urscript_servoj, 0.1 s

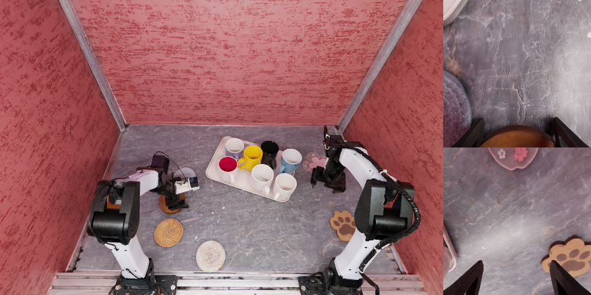R joints -6 105 81 -66 3 15, 332 -348 85, -1 -8 -100, -36 -93 7, 75. L joints -2 102 56 -33 28 71, 321 210 15, 13 -47 -87, -97 -23 -2, 76. Camera -119 62 883, 63 0 -77, 0 -100 1
servoj([-0.0978, 1.8273, 1.4148, -1.1560, 0.0558, 0.2569]) # right
rq_move(55) # right
servoj([-0.0431, 1.7798, 0.9704, -0.5803, 0.4875, 1.2429]) # left
rq_move(53) # left

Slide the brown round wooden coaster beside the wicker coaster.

servoj([0.0742, 1.8401, 1.0731, -0.7989, 0.4230, 1.5040]) # left
rq_move(55) # left
